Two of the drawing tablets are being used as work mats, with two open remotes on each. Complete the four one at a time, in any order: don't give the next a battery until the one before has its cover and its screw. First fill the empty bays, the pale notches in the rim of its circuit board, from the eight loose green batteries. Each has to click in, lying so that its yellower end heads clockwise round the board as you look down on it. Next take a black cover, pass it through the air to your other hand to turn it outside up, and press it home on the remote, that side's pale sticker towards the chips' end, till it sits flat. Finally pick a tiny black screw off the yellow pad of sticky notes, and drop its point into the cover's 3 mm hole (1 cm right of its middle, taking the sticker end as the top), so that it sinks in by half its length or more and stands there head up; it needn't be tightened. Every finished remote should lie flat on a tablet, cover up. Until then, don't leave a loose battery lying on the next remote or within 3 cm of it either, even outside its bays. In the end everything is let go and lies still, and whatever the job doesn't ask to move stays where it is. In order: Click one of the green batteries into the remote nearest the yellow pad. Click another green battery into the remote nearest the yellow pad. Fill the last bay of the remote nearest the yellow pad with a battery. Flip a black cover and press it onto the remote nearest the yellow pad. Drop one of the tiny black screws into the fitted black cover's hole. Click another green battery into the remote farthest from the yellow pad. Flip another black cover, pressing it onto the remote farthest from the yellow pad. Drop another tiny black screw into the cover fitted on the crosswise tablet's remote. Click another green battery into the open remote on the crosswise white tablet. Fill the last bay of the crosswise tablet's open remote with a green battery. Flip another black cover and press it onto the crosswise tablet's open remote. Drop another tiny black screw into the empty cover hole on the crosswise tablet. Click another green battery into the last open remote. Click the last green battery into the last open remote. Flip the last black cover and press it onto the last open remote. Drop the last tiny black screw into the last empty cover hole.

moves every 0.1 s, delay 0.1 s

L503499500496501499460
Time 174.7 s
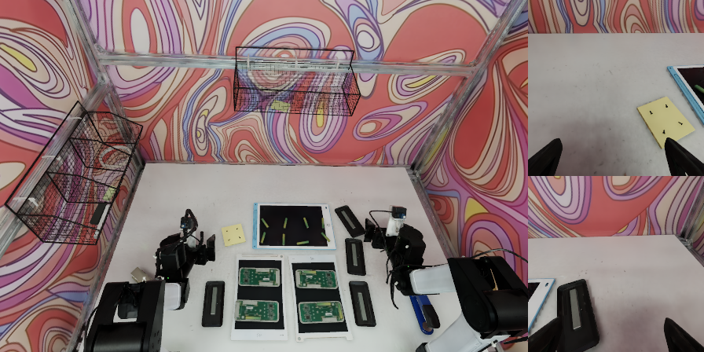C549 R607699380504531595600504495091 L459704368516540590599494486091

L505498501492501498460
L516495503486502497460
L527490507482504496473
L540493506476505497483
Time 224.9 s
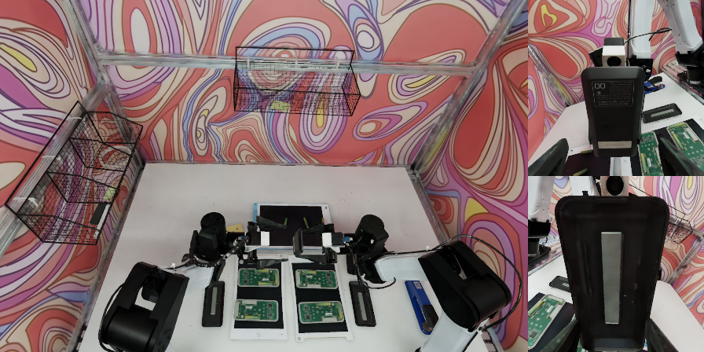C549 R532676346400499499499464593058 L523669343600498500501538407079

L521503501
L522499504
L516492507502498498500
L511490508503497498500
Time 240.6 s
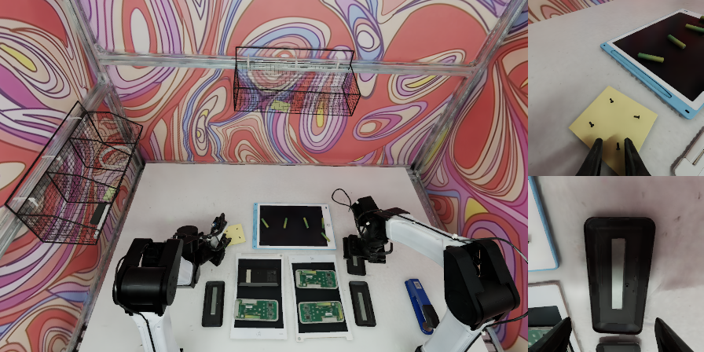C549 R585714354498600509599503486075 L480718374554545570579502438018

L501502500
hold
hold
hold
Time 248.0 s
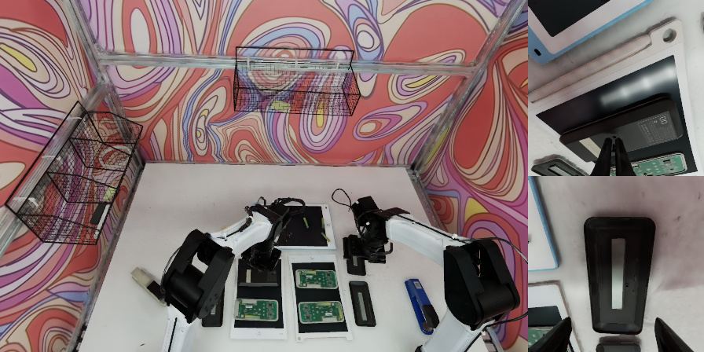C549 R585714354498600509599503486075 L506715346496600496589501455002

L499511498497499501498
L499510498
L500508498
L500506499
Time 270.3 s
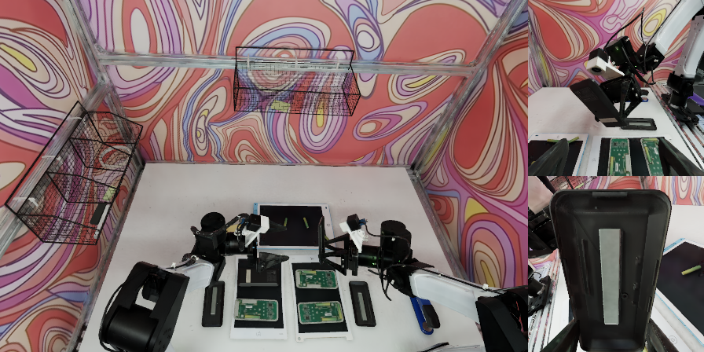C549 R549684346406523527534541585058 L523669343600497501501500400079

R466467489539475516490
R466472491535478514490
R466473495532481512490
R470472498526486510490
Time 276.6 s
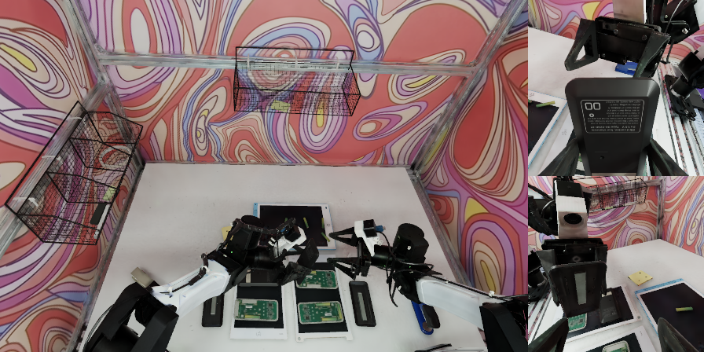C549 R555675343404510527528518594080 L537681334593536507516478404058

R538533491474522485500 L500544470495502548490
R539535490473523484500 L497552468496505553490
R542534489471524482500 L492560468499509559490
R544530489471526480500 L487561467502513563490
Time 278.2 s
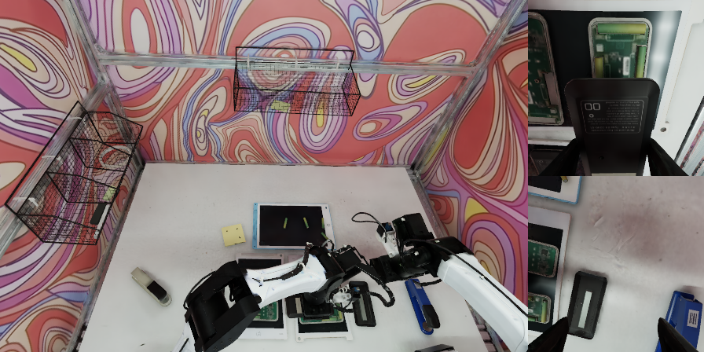C549 R595696336493596527598502518080 L541708317504600501504501400058

R504499496 L498501498
R503499497
R502499498
R501499499
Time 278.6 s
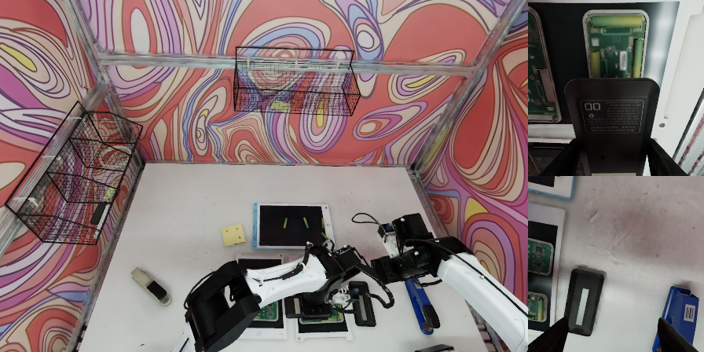C549 R596696335495597525599500517080 L540708316502600500503500400058

hold
hold
hold
L506502500
L512505500
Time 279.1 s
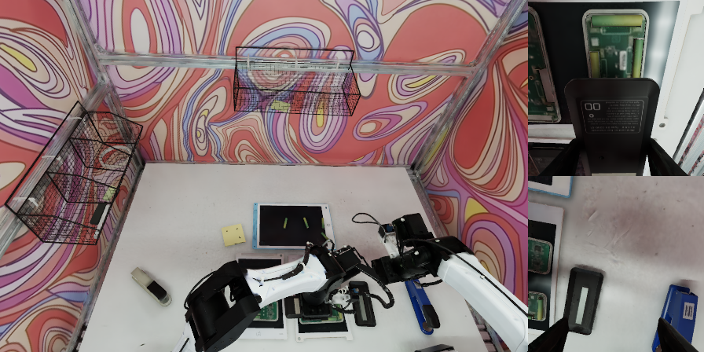C549 R596696335496597525599500517080 L540709316502600500503500400058

L519509500
L523511499501500499490
L525512499
L525512500501498498490
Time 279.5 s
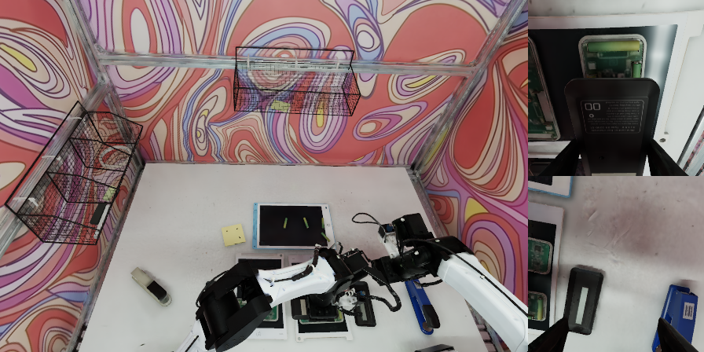C549 R596696335496597525599500517080 L546712316502600500501500400058

L518511502501497497490
L510511503501497497490
L505508503501497498490
L503508502501497498490
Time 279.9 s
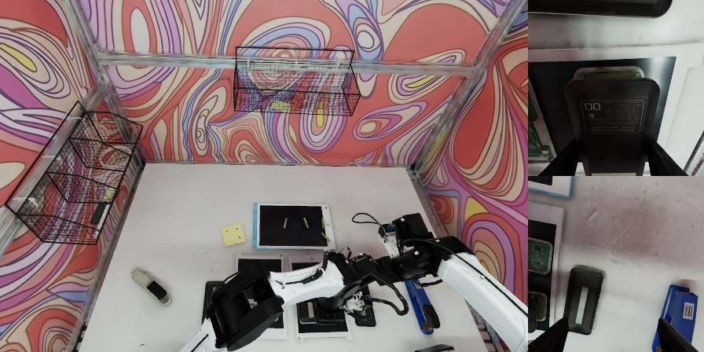C549 R596696335496597525599500517080 L551715316503600500501500400058

L500508501
L499507501
L499505501
L499504501
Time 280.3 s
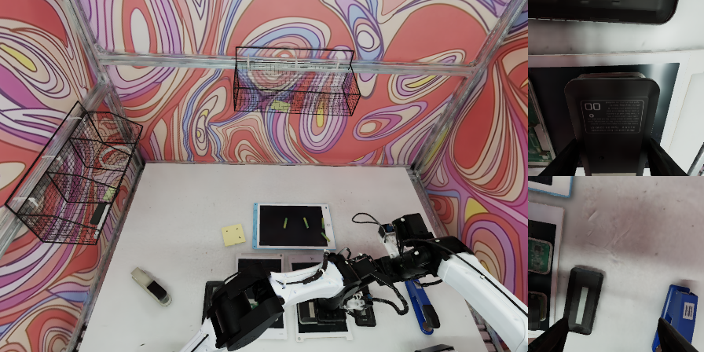C549 R596696335496597525599500517080 L552716316504600501501501400058

L499505501
L498505501
L498504500
L498503500
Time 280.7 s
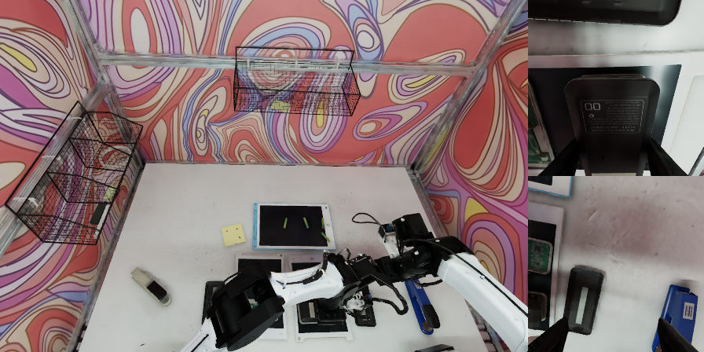C549 R596696335496597525599500517080 L551717316504600501502501400058

L500500501
hold
hold
hold
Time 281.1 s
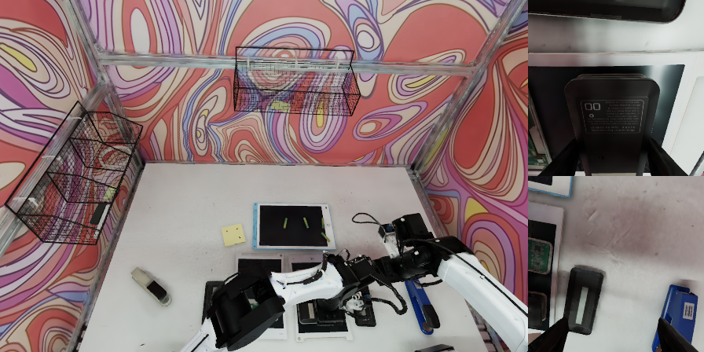C549 R596696335496597525599500517080 L551717316504600501503501400058

L499500501500500501490
L499502501
L499503501
L499505500499501502490
L498506500
L499506500
L497508499499501503490
L495512497498501504490
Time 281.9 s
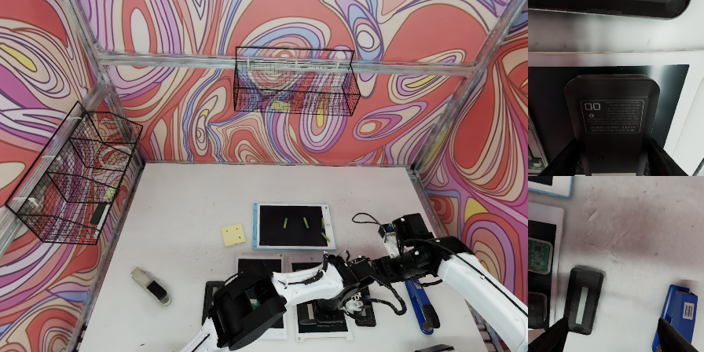C549 R596696335496597525599500517080 L551719316503600501503500400058

L490520495497501507490
L485528493496501509490
L478539490494501513490
L471550486492501517490
L471549486492501516490
L471548486492501516490
L471547486492501516490
L471547486492501516490
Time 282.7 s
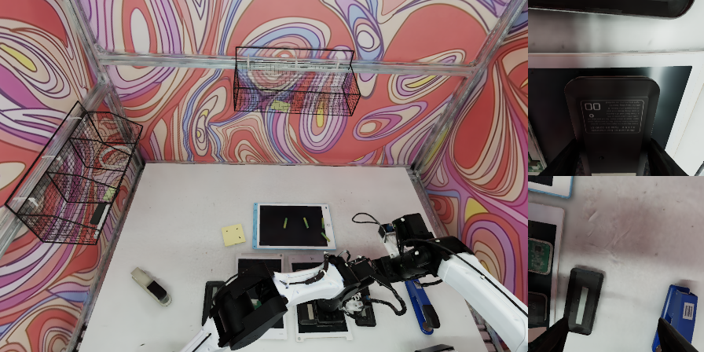C549 R596696335496597525599500517080 L551720316502600500503500400058

L471543486493501515490
L472543486493501515490
L472543486493501515490
L471543487493501515490
L480531491495500510490
L489519495497500506490
L495510497499500503490
L500501499500500500490
L499500499500500500517
L499499500500500500517
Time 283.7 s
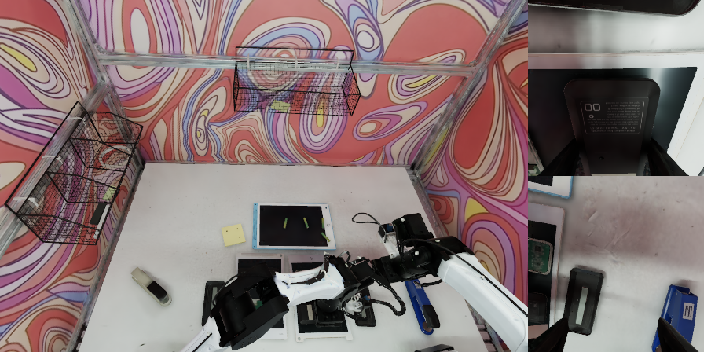C549 R596696335496597525599500517080 L551720316502600500503500400059

L499497500500500500516
L499495500
L499489500501500498500
L499484500502500497500
L500476499502500495500
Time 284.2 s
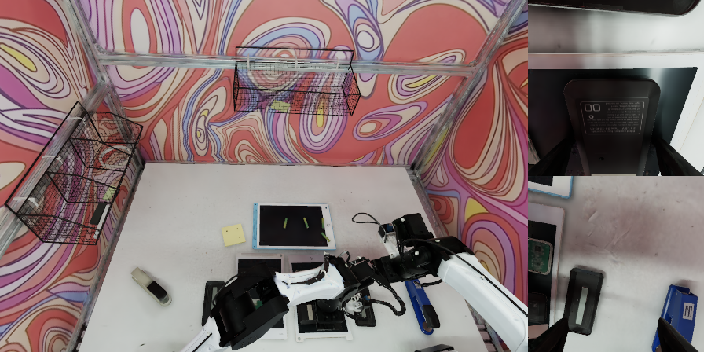C549 R596696335496597525599500517080 L551720316502600500503500400074

L500468500503500493500
L498462511509491487460
L494460522514481483460
L479463540519472479462
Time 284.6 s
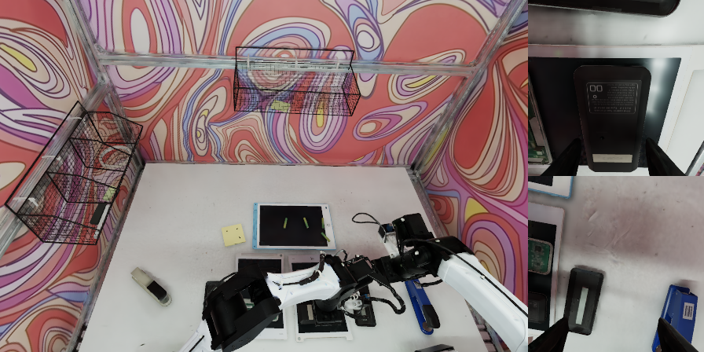C549 R596696335496597525599500517080 L549715315507600503507502400046

L468465560522467476482
L457469571524465475491
L455471574524465475500
L458473573525467476500
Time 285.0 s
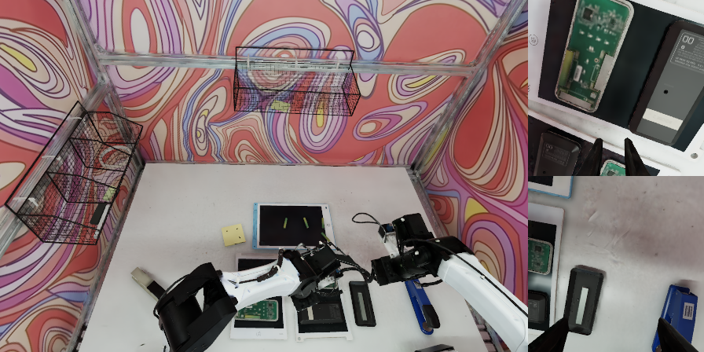C549 R596696335496597525599500517080 L534709328519596523539514409018

L458474572525468476500
L456475572526469477500
L453474572527469477500
L452473573529469477500
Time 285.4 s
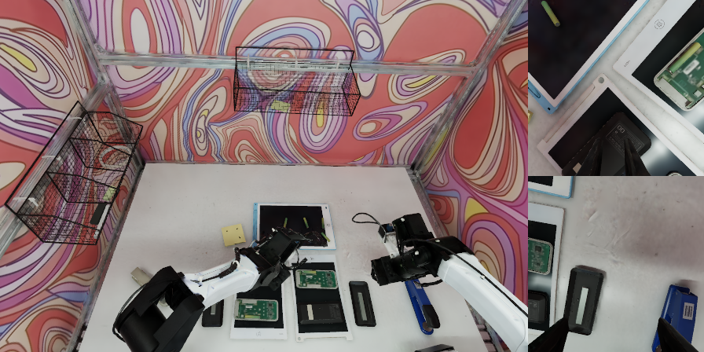C549 R596696335496597525599500517080 L515709346522586547570519431018

L451471574531468477500
L448472573532468477500
L446472572533467477500
L447484565531468480500
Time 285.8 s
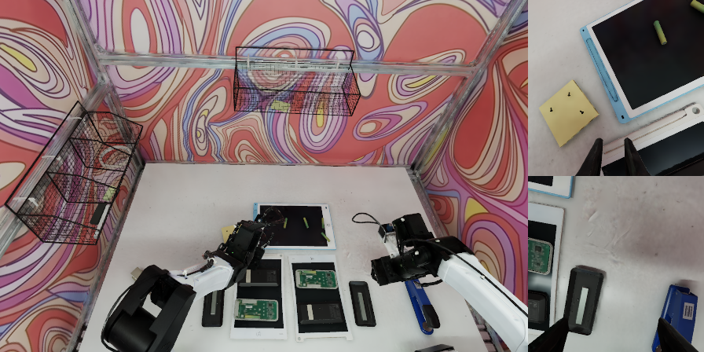C549 R596696335496597525599500517080 L497708365516570570591516463018

L449494557528469483500
L462500543524474486500
L472499533522478488500
L484494522519485491500
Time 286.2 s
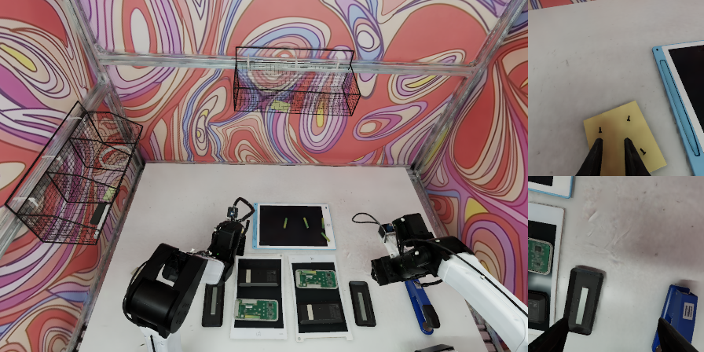C549 R596696335496597525599500517080 L482715378501556583599508494018

L490492515515489493500
L492487511512492496500
L494485510510495497500
L495486507508496498500
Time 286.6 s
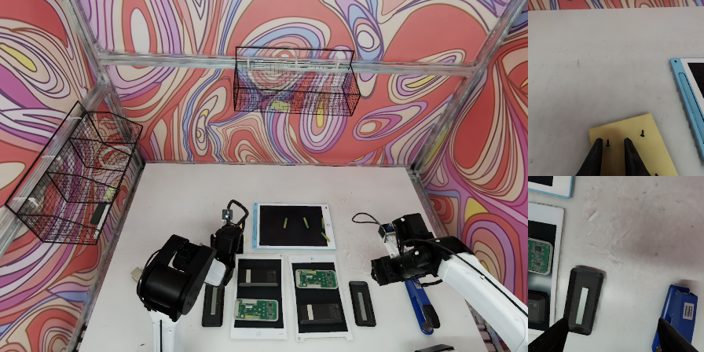C549 R596696335496597525599500517080 L480718381496549587600503503018

L495489506506497499500
L495491504505497499500
L495492504505497500500
L496493503504498500500
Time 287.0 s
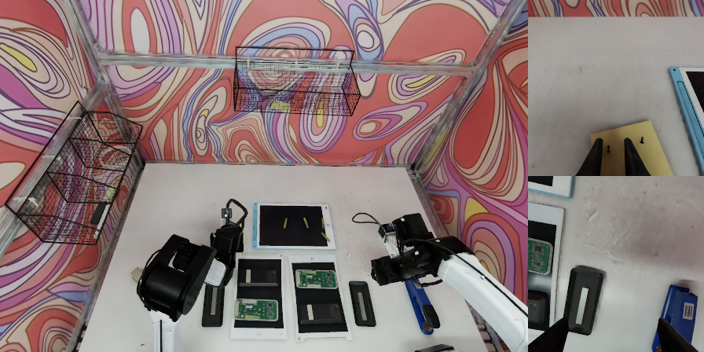C549 R596696335496597525599500517080 L480716382495546589600502505018

L497496503503498500500
L498498501
hold
hold
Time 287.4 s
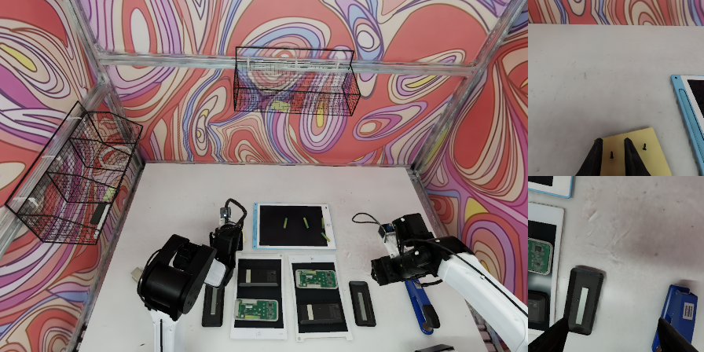C549 R596696335496597525599500517080 L479714383493543590600502507018

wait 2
L500505499498500500500
L499509498
L499511498497500501500
L500512498497500501500
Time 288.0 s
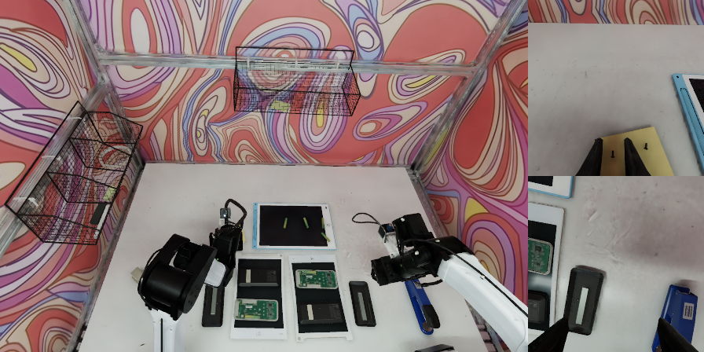C549 R596696335496597525599500517080 L479716383493543590600502507018

L500508499
L500505499498500500500
L501502500
hold
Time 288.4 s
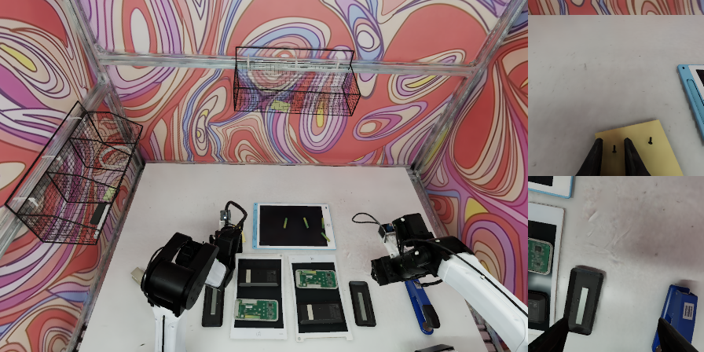C549 R596696335496597525599500517080 L479718382492545589600503507018

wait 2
L500505499498500500491
L500510498497500501491
L500511497496500501500
L500512496496500501500
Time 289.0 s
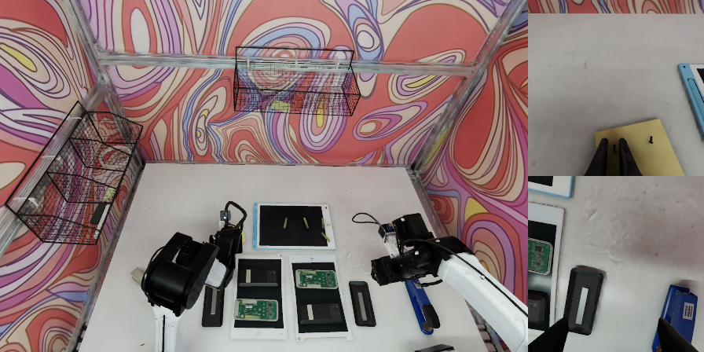C549 R596696335496597525599500517080 L479719382492546588600503507009

L500508497497500501500
L500508497497500501500
L500508497497500501491
L500508497497500501491
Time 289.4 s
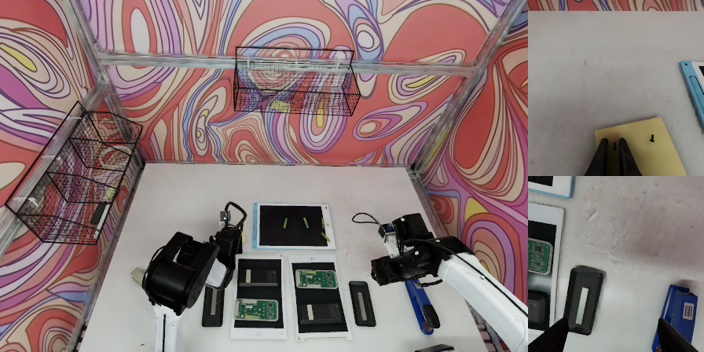C549 R596696335496597525599500517080 L479720382492546588600503508006

L500508497497501502500
L500508497497501502500
L500508497497501501500
L501495501500500500498
L502484504503500499498
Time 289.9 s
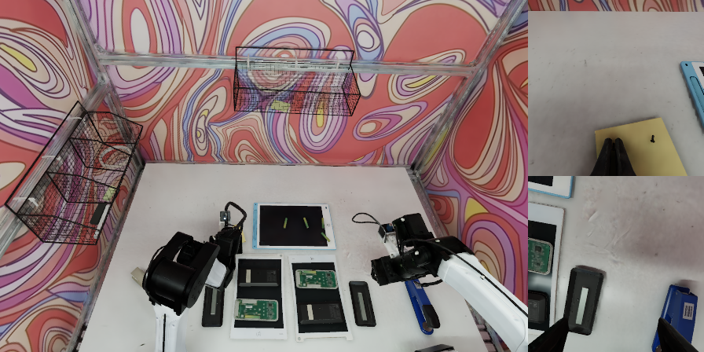C549 R596696335496597525599500517080 L478720382492546588600503508002

L503473505506500498498
L504464507508500497498
L506458505505504497498
L509455503501507497498
L520457494494512497498
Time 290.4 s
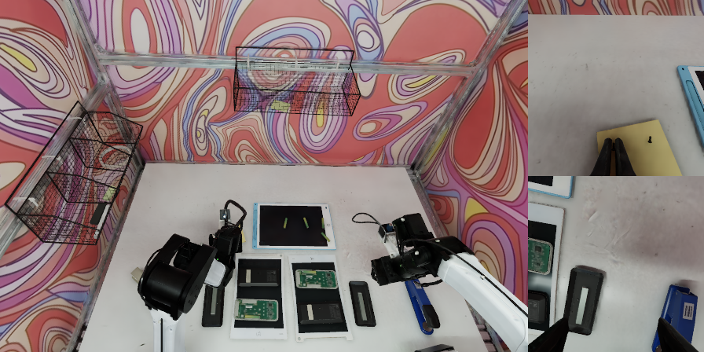C549 R596696335496597525599500517080 L479716381493547588600502507002

L529462486487516497498
L541470474481520498498
L549479463476522500498
L559488451472524501498
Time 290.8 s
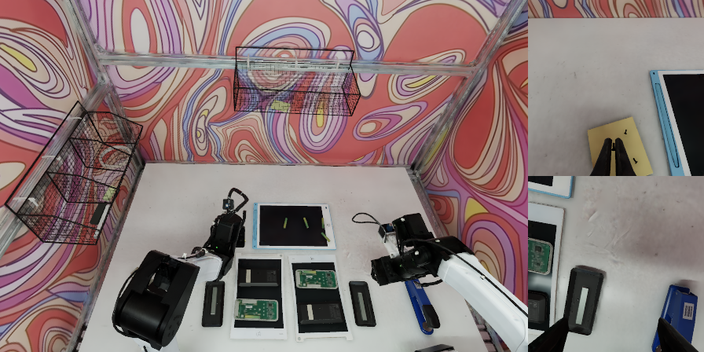C549 R596696335496597525599500517080 L485705378504557582600500495002

L562493443469523502498
L563495436467522504498
L563494432467520505498
L563497430467518507498
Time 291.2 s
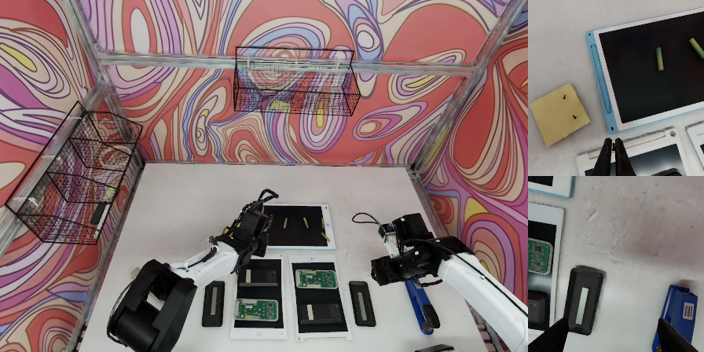C549 R596696335496597525599500517080 L506703364519578560596499471002

L560505428466516510498
L556512426466514514498
L553511426467513515498
L552510428470511516498
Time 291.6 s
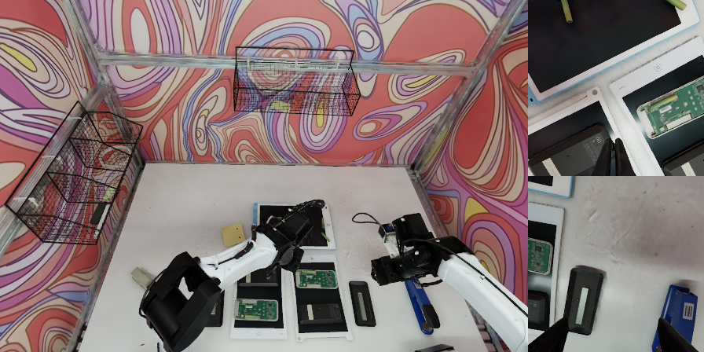C549 R596696335496597525599500517080 L529704346519594529588497453002

L550509430471510517498
L540509438477508515498
L530509445481505513498
L512507459487502510498
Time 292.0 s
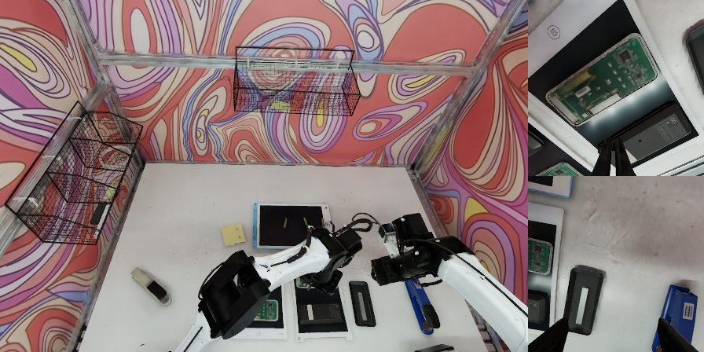C549 R596696335496597525599500517080 L549709328507600505582497442002

L506505472492500506498
L499504483495499504498
L499504489496499503498
L499502492497499502498
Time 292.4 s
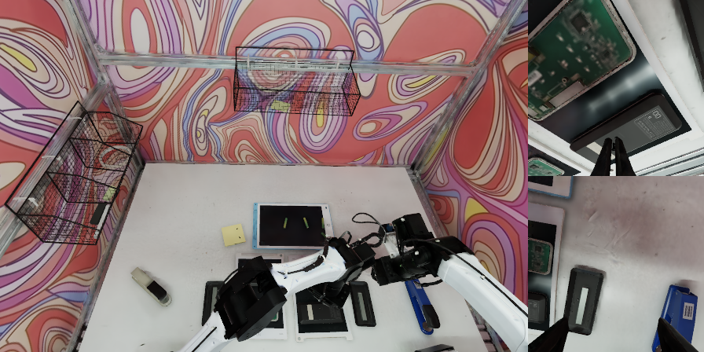C549 R596696335496597525599500517080 L552713321500600497581499441002

L500499493
L501494494
L501493494
L501493494
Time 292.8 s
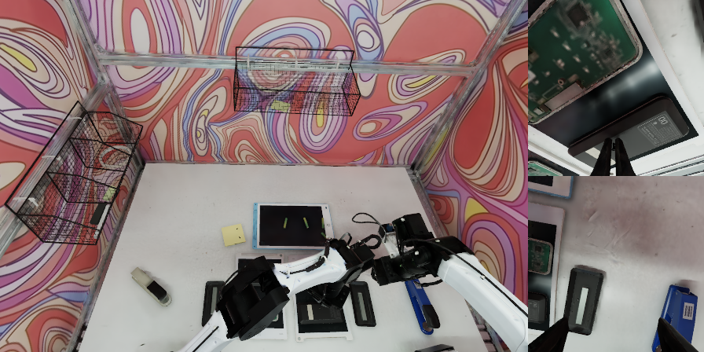C549 R596696335496597525599500517080 L551715321498600496582500442002

L501493494
L502493495
L502494496
L501495497
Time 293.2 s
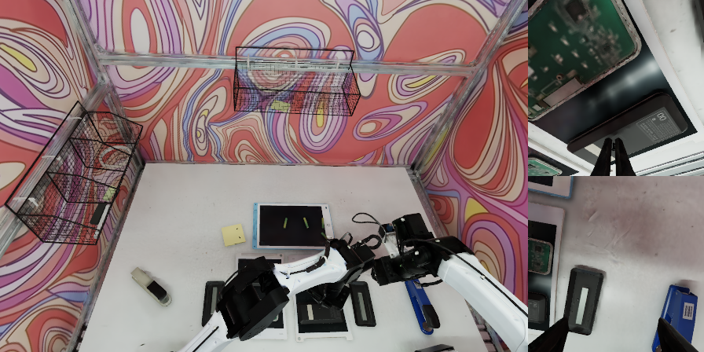C549 R596696335496597525599500517080 L551715320497600495582499442002

L500497499
L500497500
L500497500
L500497501
L500497501
L500497501
L500497501
L500497501
L500498500
L500498500
L500498500
L500498500
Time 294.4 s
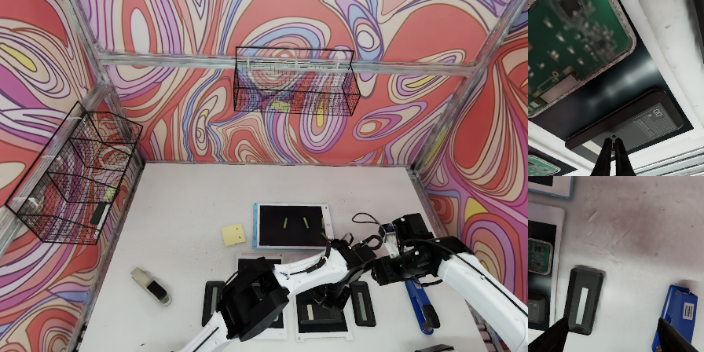C549 R596696335496597525599500517080 L551714319497600495582499442002

hold
hold
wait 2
L499505500500494501498
L499508499500487502498
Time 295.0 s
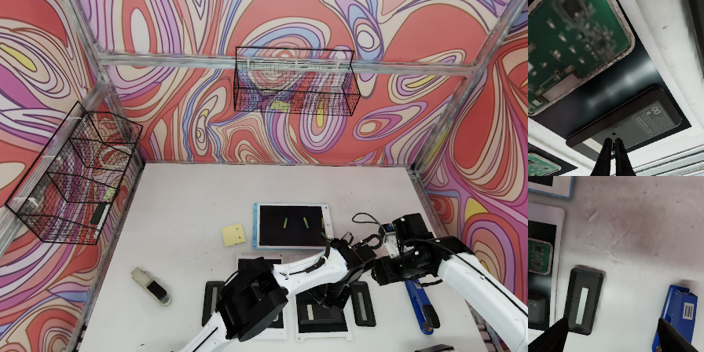C549 R596696335496597525599500517080 L551713319498600495582499442002

L499509499499488502498
L500510500499491502498
L501511500499495502498
L500512500499497502498
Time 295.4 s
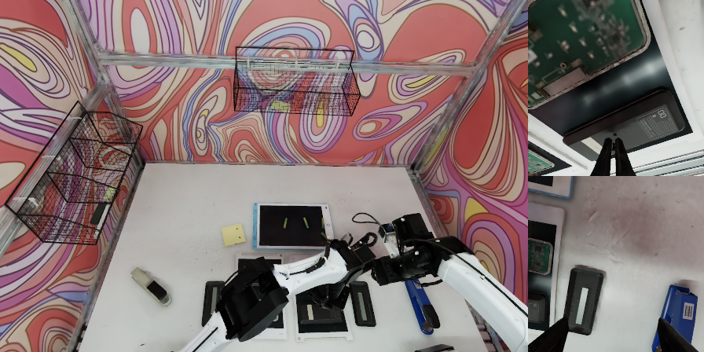C549 R596696335496597525599500517080 L551714319497600495587500450002

L500513500499499502498
L499515500499499503498
L499515500499499503498
L499515500499499503498
L500515499498500503498
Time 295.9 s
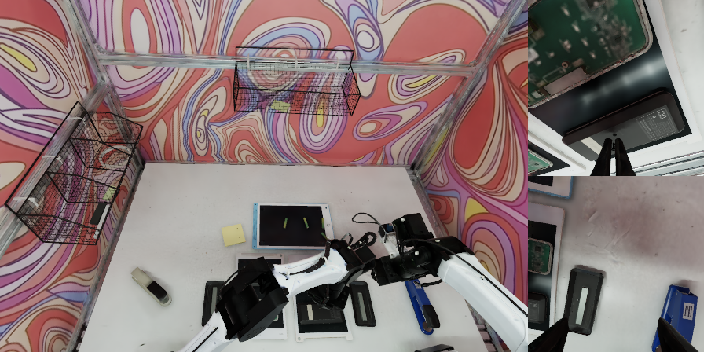C549 R596696335496597525599500517080 L551714319497600495587500452002

L500515499498500503498
L500515499498500503498
L500513500
L501508500
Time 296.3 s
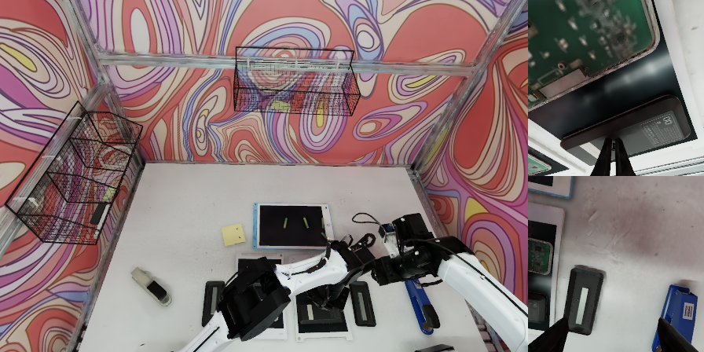C549 R596696335496597525599500517080 L550716319495600494588501452002

L501505501
L501505501
L501505501
L501505501
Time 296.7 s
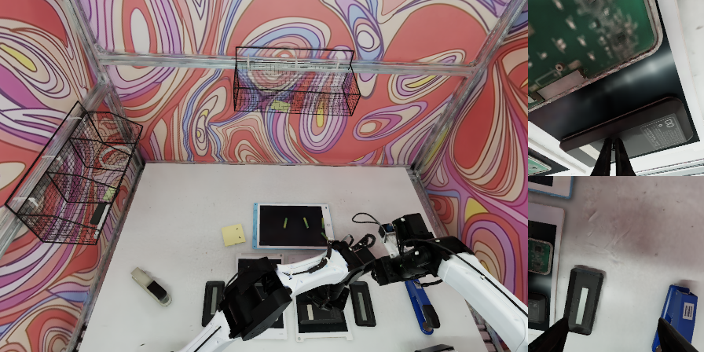C549 R596696335496597525599500517080 L550717319494600493588502452002

L501504501
L501504501501489500498
L501504501502478501498
L501504501502476502498
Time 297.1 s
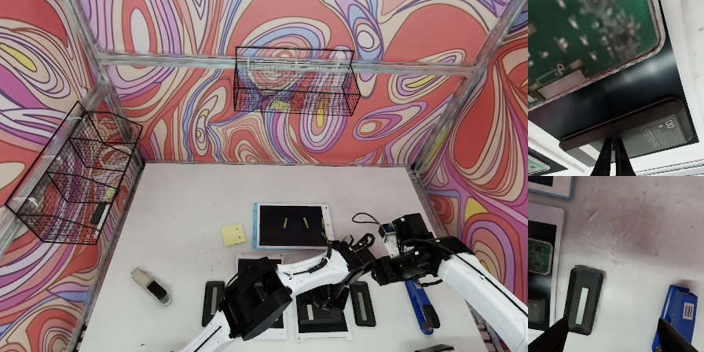C549 R596696335496597525599500517080 L550717319494600493589503455002

L501504501502477501498
L501504500501484501498
L500503500501490500498
L500503500500495500498
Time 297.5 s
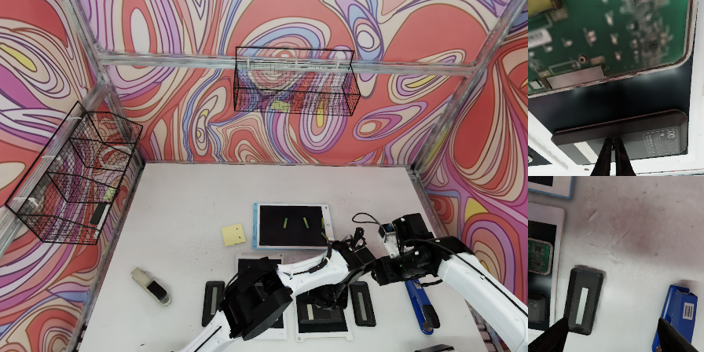C549 R596696335496597525599500517080 L551717319494600493596504474002

L500502500
L500502500
L500502500
hold
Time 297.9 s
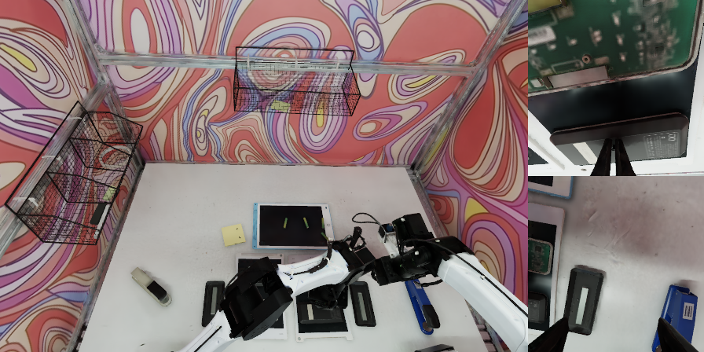C549 R596696335496597525599500517080 L551717319493600493597505476002

hold
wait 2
L500501500500500500514
L500500500500500500509
L500499500500500500506
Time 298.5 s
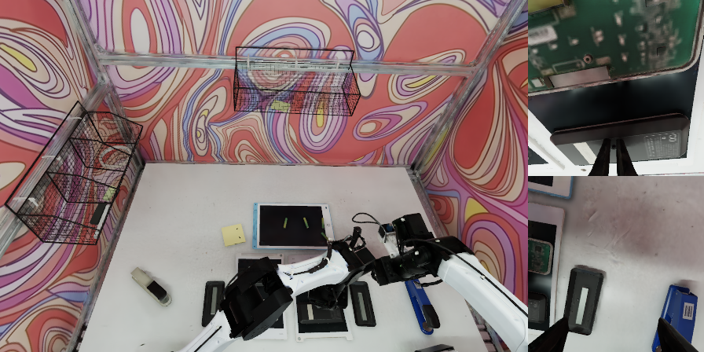C549 R596696335496597525599500517080 L550717319493600493597505477008

hold
L502497500
L501495500500501498500
L501490500501501497500
L501485500502501497500
L501479500502501495500
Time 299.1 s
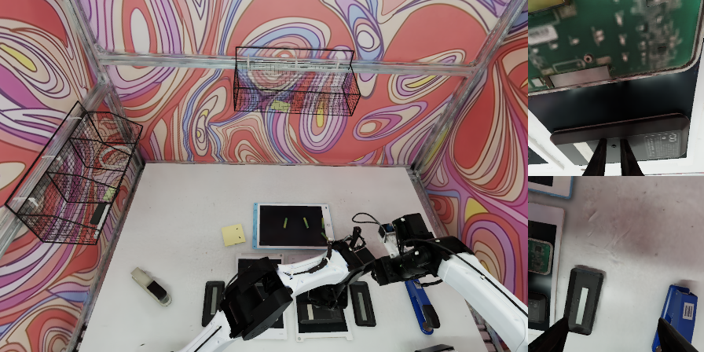C549 R596696335496597525599500517080 L550717319493600493597505477011

L501473500503501494500
L501473500503501494500
L501473501502501495500
L501474501502501496500
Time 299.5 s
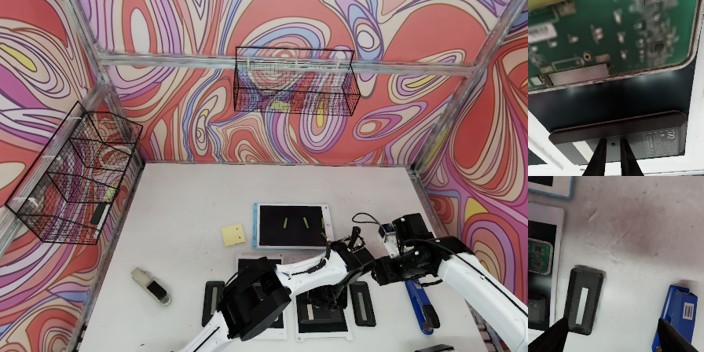C549 R596696335496597525599500517080 L551717319496600493597503477011

L501475501502501497500
L500475501502501497500
L500475501502501497500
L500477501502501497500
L500482501
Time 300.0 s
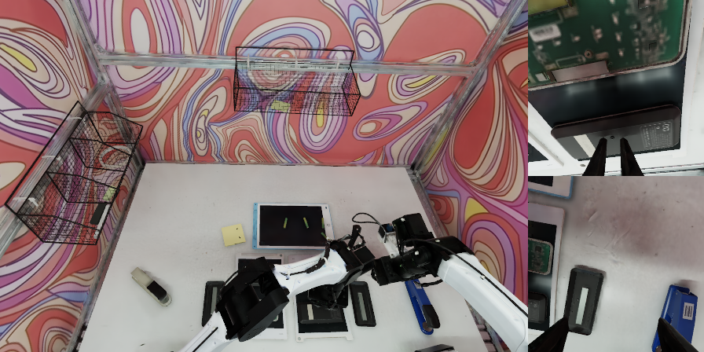C549 R596696335496597525599500517080 L551714319497600494597501477011

L499491500
L498499499
L498503499
L499504500
